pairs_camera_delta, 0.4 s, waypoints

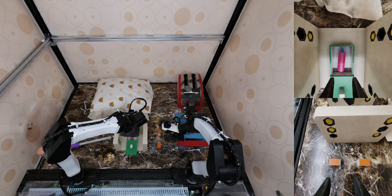R 120 218 802, -71 44 54, 2 -76 65, 40. L -91 202 821, 1 34 94, 100 2 -2, 28. Camera 866, 0 -64 -76

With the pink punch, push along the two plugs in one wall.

R: position x=+0 y=-1 z=+0 rotation rx=-0.2 ry=+0.2 rz=+0.1 | L: position x=-2 y=+17 z=+48 rotation rx=+3.5 ry=+3.3 rz=+4.6 grip=+1
